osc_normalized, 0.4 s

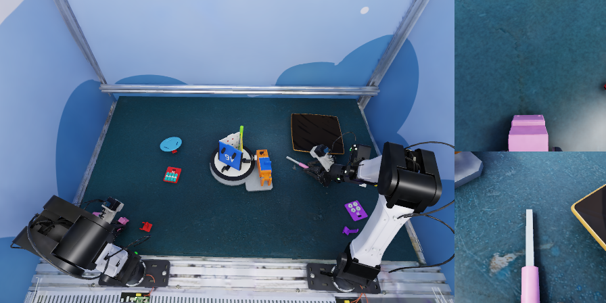R 382 -271 13, 49 68 -55, 82 -58 0, 27. L 144 395 14, 52 -32 -79, -51 -86 1, 25. Camera -123 27 847, 57 2 -82, 2 -100 0

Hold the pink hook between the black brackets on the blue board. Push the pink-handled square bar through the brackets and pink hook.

[-0.006, 0.003, -0.001, 0.010, 0.006, 0.000, 0.85, 0.000, -0.005, 0.000, -0.009, 0.006, -0.003, 0.84]
